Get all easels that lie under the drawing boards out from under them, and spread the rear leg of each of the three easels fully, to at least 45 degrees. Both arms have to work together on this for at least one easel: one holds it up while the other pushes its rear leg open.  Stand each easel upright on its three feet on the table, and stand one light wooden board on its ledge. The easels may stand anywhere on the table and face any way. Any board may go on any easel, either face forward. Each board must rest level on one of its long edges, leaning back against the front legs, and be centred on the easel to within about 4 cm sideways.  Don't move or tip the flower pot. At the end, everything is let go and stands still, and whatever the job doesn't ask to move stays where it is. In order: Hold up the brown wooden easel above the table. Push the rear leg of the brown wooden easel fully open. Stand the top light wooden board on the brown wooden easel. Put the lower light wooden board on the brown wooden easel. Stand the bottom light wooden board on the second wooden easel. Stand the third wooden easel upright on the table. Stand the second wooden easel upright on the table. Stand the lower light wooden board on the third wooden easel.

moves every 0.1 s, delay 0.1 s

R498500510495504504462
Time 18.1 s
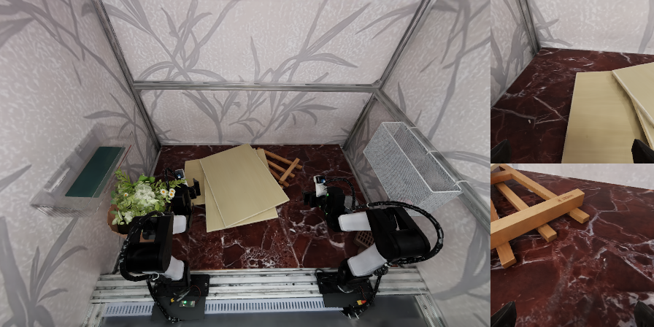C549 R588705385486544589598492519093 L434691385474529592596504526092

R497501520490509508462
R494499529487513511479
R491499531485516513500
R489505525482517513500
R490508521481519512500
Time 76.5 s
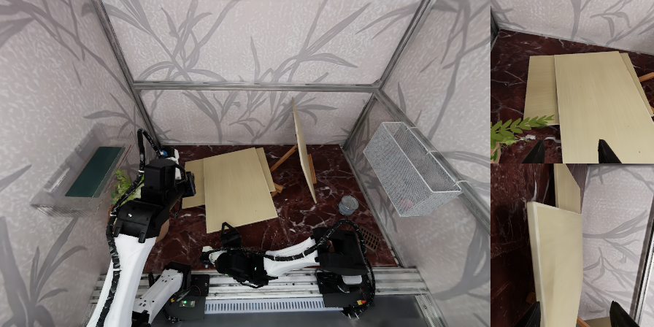C549 R487692330463526589484404522054 L456634349507556583598479505040

R495516491504498496500
R496512492503499497500
R497511493503499497500
R497511492503499497500
R497511492503499497500
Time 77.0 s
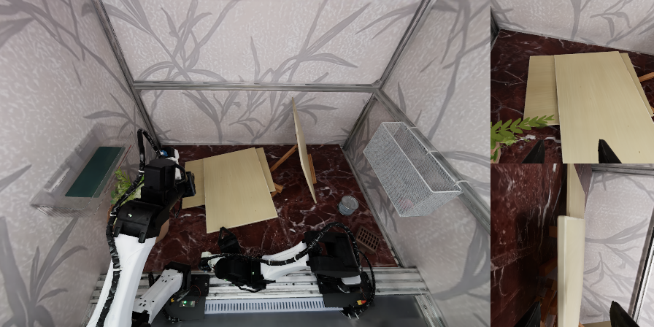C549 R485696329462526589480404519054 L456634349507556583598479505040

R497511492503499497500
R498508494503500498500
R499506495
R499504496
R500503496
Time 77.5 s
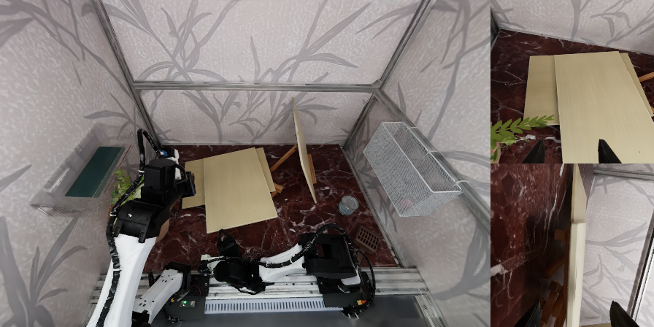C549 R484698328462525589478404518054 L456634349507556583598479505040

R500504496
R500504496
R500504496
R500502498
hold
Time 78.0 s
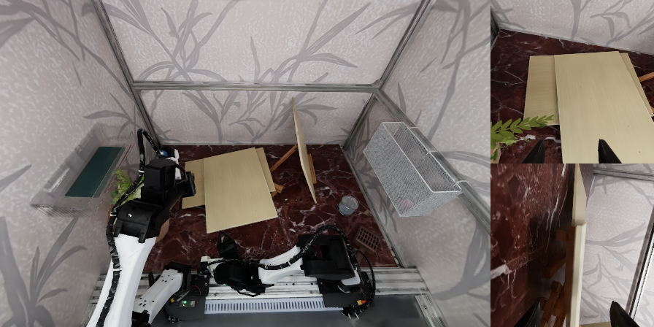C549 R484699326462524589477404516054 L456634349507556583598479505040

hold
hold
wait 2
R495501510499500501500
R491502519499500502500
R486504528498499502500
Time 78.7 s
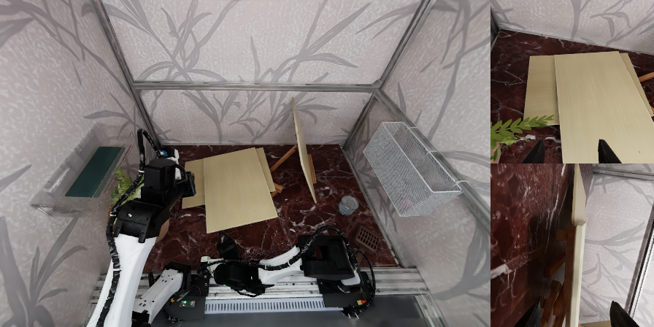C549 R484700327462524590477404516054 L456634349507556583598479505040

R482504536498499503500
R480503536498498504500
R480502530498497503500
R481501523499496503500
R483499515499496502500
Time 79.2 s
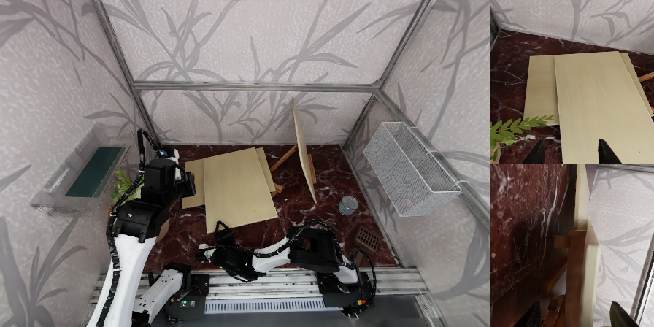C549 R480703340465524590478404517054 L456634349507556583598479505040

R485499513499496503500
R487499513499497502500
R488499513499497502500
R489499514499498502500
R490498511499498502500
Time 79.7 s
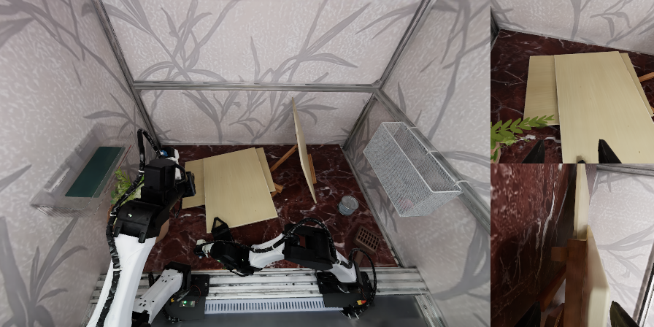C549 R477704344463524590478404517054 L456634349507556583598479505040

R491498508499498502500
R493497505499497502500
R494497504499497502500
R494497504499498502500
R495497504499498502500
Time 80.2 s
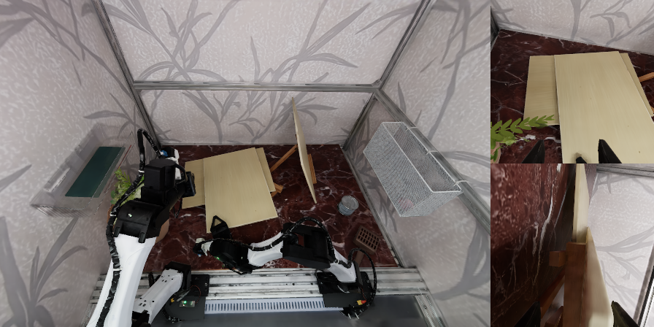C549 R476704345463524589478404517054 L456634349507556583598479505040

R496497504
R496493503504498504500
R496489502509498506500
R497491500508499505465
R501496500505500502465
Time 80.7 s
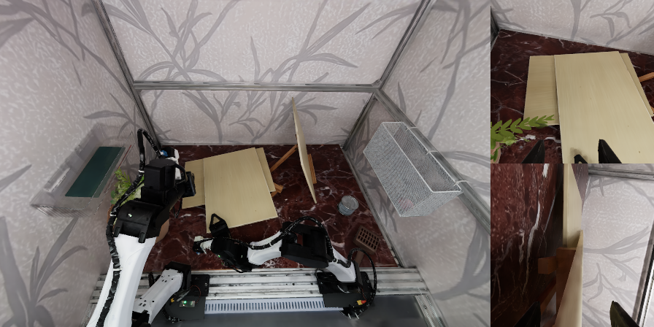C549 R474702346459518589483402512038 L456634349507556583598479505040

R504499499503500500480
R505500499
R505503499
R505503499
R505503499
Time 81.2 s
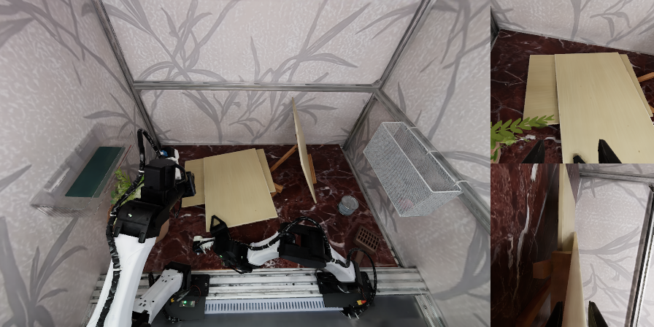C549 R474701346458515590484402509019 L456634349507556583598479505040

R504503499500501499482
R503502499500501499482
R501501500500501500493
R501503499499501499493
R501503500499501499493
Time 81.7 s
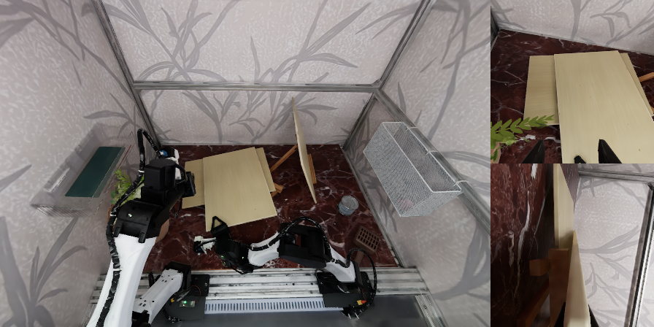C549 R474701346458515590485402509008 L456634349507556583598479505040

R501502500
R502502501
R501502500
R501502500
R501502500
R502502501
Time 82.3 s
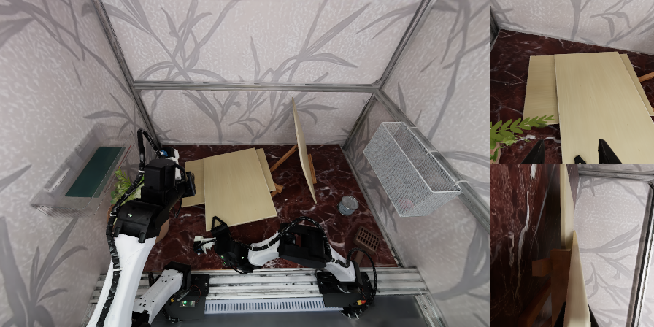C549 R474701346459515590486402510008 L456634349507556583598479505040

R502502501
R502502500
R501502500
R501502500
R502502501
R502502500
R502502500
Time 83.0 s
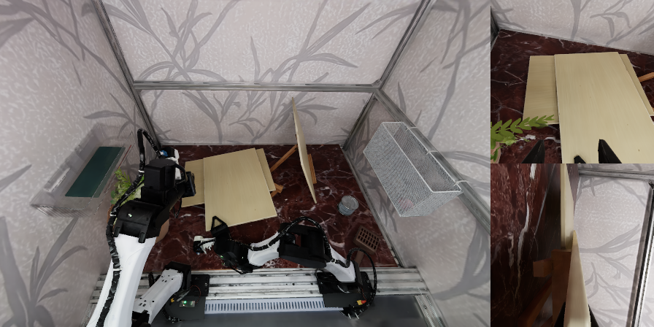C549 R474701346459515590485402510008 L456634349507556583598479505040

hold
R502501500
hold
R502502500
hold
R501501500
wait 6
R498492499501499500493
R496482498502498502493
R493473497502498504493
R490465496503497507493
R489458497503497509493
R487450497503496511493
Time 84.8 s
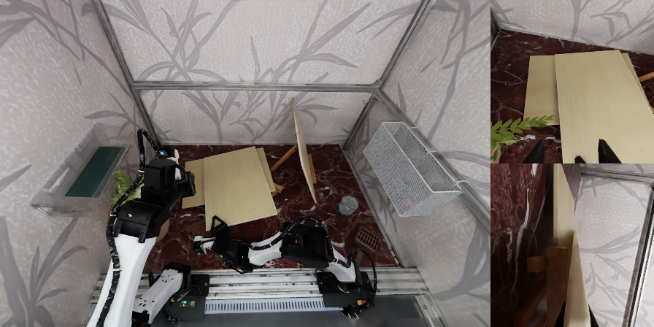C549 R475699346459517590481402510008 L456634349507556583598479505040

R488434496504496512493
R490419497505495512493
R489425497505495514493
R491411497508492514493
R489422497508493515493
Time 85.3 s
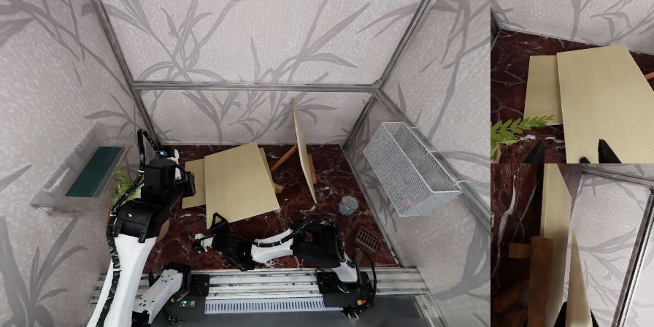C549 R476689346460519589473404508008 L456634349507556583598479505040

R493411497510490513493
R491422497509491515493
R496410496511489512493
R494420497510490514493
R499407497512488512493
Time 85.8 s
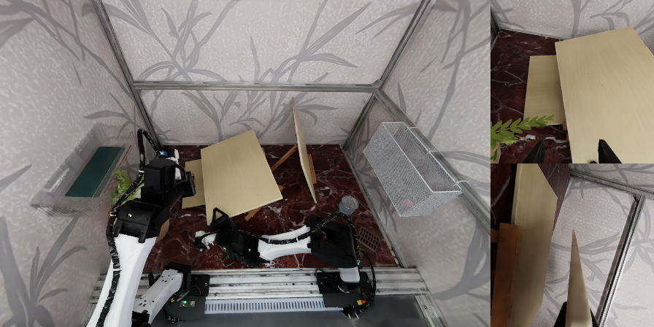C549 R478677344455517588467406502008 L456634349507556583598479505040

R497418498510490514493
R503407495513489513493
R500418495511490516493
R505407492514489514493
R501418494512490516493
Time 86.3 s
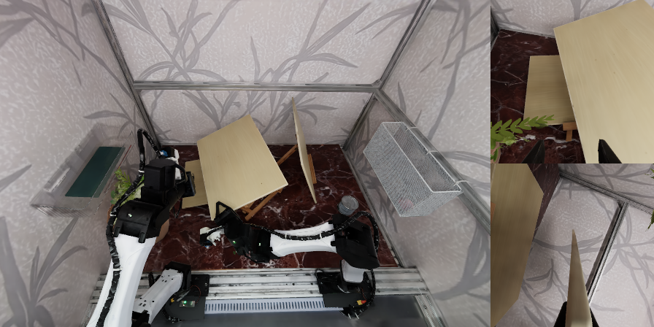C549 R481664344450515586461408493008 L456634349507556583598479505040

R498427495510491517493
R507417494512491519493
R505426494510492519493
R503428494509492520493
R510411493512492522493
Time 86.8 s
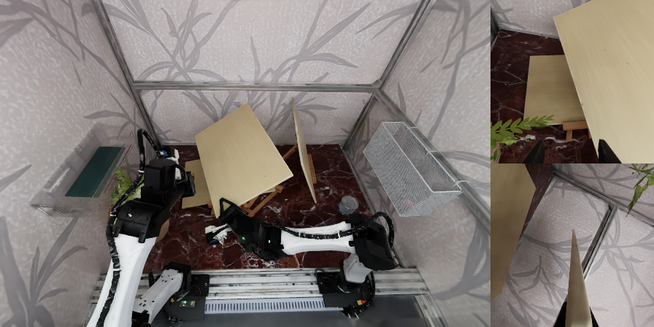C549 R485656343447513584457410487008 L456634349507556583598479505040

R507418494511492522493
R505424494510492522493
R517414495511494526493
R513424495510494525493
R509427495509494524493
